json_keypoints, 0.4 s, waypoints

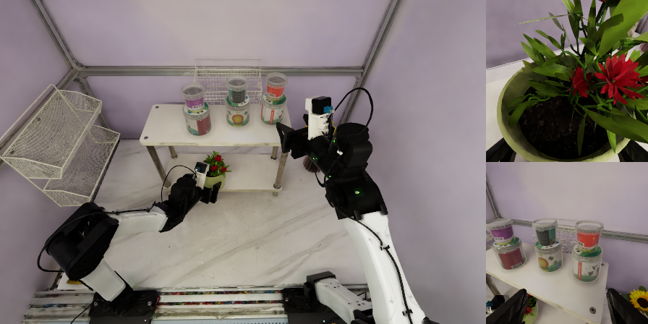R 325 -204 485, 92 40 -5, 40 -92 -2, 77. L 389 54 141, 84 -38 -38, -42 -91 -2, 91. Camera -133 -60 885, 64 -2 -77, -2 -100 1
{"right": {"points": [215.4, -251.4, 491.9, 306.1, -159.2, 486.3, 344.6, -248.2, 484.7]}, "left": {"points": [287.8, 99.8, 187.5, 365.2, 3.7, 140.2, 412.0, 103.8, 142.7]}}

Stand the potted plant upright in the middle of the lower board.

{"right": {"points": [207.1, -269.2, 482.7, 293.1, -172.8, 473.3, 335.9, -260.4, 472.3]}, "left": {"points": [342.8, 72.8, 189.1, 421.8, -25.4, 153.1, 468.9, 68.9, 153.7]}}
